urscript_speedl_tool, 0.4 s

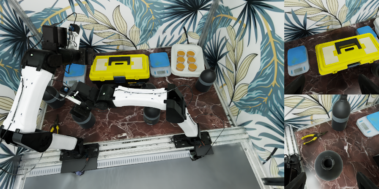R -311 624 319, -71 66 23, 30 -1 95, 80. L -271 484 506, 16 64 75, 98 0 -21, 86. Camera 852, -2 86 51, 100 2 0

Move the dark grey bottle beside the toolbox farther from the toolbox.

speedl(in_tool([-0.072, 0.087, -0.091, -0.38, -0.16, 0.15]), a=5) # right
rq_move(26) # right
speedl(in_tool([0.000, 0.000, 0.000, 0.00, 0.00, 0.00]), a=5) # left
rq_move(11) # left
